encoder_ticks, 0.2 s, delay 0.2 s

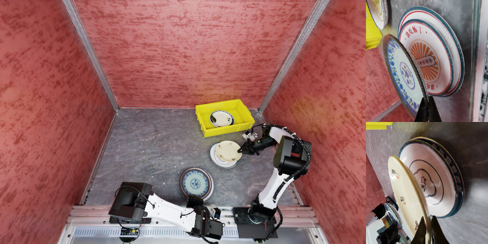R joints -18 113 78 -72 -43 -18, 319 -290 82, 0 71 -70, -13 -70 -70, 6. L joints -100 103 65 -57 -46 -1, 64 -4 85, 71 -7 -70, -68 17 -71, 5. Camera -121 59 889, 64 -1 -77, 0 -100 1
1840,3334,2933,1227,1554,1847,6,907,3220,2788,1398,1529,2033,5

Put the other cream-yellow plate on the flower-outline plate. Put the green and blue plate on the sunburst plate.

1851,3344,2920,1276,1541,1827,0,924,3227,2789,1436,1543,2031,0
